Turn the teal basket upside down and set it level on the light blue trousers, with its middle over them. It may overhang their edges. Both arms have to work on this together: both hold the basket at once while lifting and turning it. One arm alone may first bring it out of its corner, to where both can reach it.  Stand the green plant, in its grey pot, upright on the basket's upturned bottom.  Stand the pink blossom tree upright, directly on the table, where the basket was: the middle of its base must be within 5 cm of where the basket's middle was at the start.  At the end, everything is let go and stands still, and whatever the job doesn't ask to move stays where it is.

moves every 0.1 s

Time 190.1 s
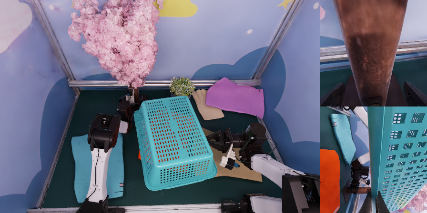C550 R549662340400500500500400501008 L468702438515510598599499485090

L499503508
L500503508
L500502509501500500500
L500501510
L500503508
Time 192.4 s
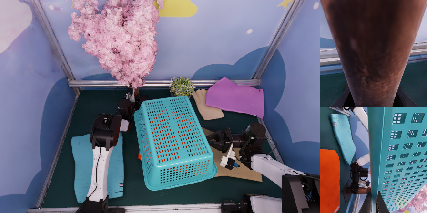C550 R549662340400500500500400501008 L468703442515508599599499485052

L499499500501499500460
L499496500
L499494500
L499487500503499501490
L499480500504499501490
L498471499506500501490
L496463498508500501490
L489458495509500501490
L483453492510500502490
L473451488510501502490
L463449486511501501490
L455449485511501501490
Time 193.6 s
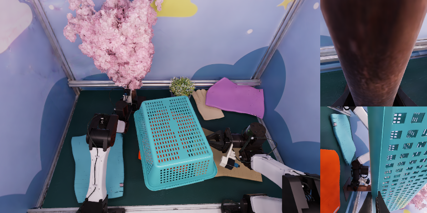C550 R549662340400500500500400501008 L463703438519510598598499481052

L449449484512500501490
L447448484513499501490
L446448484513499500490
L448447483514499500490
L450446483514500500490
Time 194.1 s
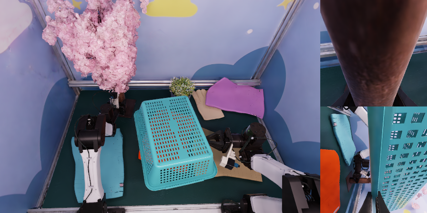C550 R549662340400500500500400501008 L446703432521511597598499479052

L451446482514501500490
L453446482514501500490
L453445482514501500490
L453445481514501500490
L455445482514501500490
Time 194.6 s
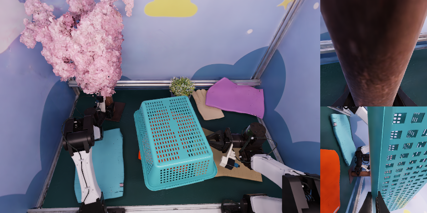C550 R549662340400500500500400501008 L430703425523511597597499477052

L457445482513501500490
L464448485513501499490
L470451487513501500490
L479456490512501500490
L486461493512501500490
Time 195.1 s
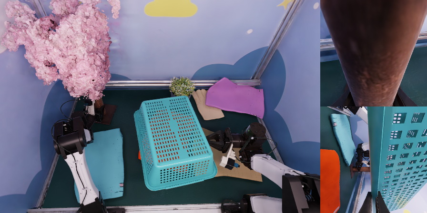C550 R549662340400500500500400501008 L418703420524510597597498476052

L492467496511501500490
L495472498510500500490
L496477499509500499490
L496481499508500499490
L496481499508500500490
